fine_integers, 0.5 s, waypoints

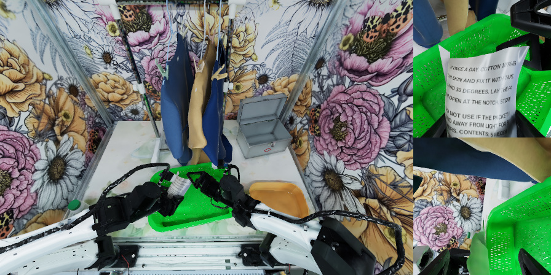R 241 -18 183, 57 80 -21, 12 -34 -93, 79. L 186 58 157, 54 -52 -66, -57 -81 17, 70. Camera -64 -64 795, 65 -1 -76, -1 -100 0
24110,-1769,18252,-18114,2909,-6528,7935,18555,5826,15716,24620,-6791,10122,6972

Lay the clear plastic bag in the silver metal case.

21174,3033,16979,-18341,2971,-6318,7834,18529,5804,15712,24606,-6803,10095,5932
